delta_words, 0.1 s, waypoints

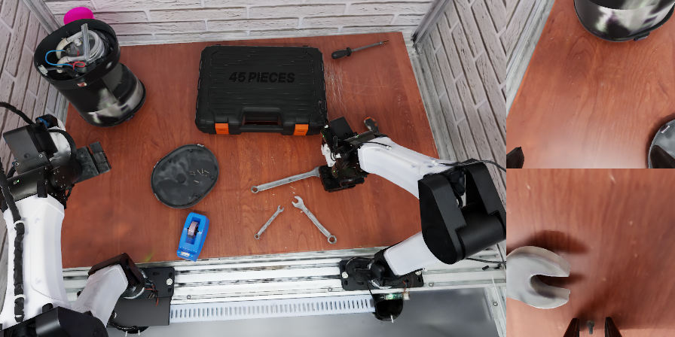R 230 843 267, -1 100 -1, 98 1 21, 18. L -396 691 275, -20 83 52, 93 -1 38, 94. Camera 856, 1 94 35, 100 -1 0

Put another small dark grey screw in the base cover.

R down 1 away 1 tipaway 0 close 18 L right 0 tipaway 0
